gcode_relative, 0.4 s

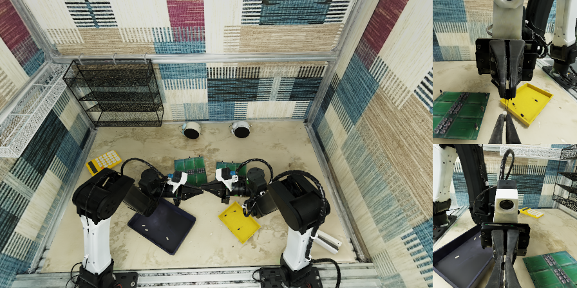R 275 -27 152, 8 100 2, 100 -8 2, 4. L 279 -5 112, -8 -100 0, -100 8 1, 3. Camera -127 -61 884, 63 -1 -77, -3 -100 -1

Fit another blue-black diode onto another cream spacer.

T1 G91 G1 X0.6 Y-0.2 Z-9.0 A-0.6 B1.6 C0.1 S0.0
T2 G91 G1 X0.0 Y0.0 Z0.0 A0.0 B0.0 C0.0 S0.0
